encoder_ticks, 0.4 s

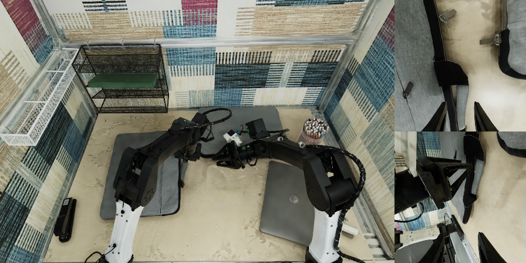R joints 19 112 74 -19 -61 36, 364 -24 119, -4 91 -41, 0 -41 -91, 40. L joints -31 128 108 -62 -14 -21, 424 101 62, 24 15 -96, -12 -98 -18, 36. Camera -124 40 876, 64 1 -77, -1 -100 -3
2266,3325,2894,1827,1355,2461,40,1698,3499,3276,1347,1884,1804,36

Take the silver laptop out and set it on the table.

2266,3325,2894,1827,1358,2461,40,1699,3507,3237,1390,1885,1807,35
